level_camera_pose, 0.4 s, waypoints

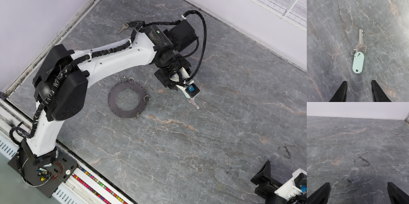R 378 707 -19, 48 45 76, 85 -1 -53, 90. L 90 715 268, 40 90 -18, -76 22 -61, 36. Camera 769, 0 96 27, 100 0 0
R594677245548545576585499447090 L523679317540590482424522439036

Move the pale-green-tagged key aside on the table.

L525681314532592480416518449036
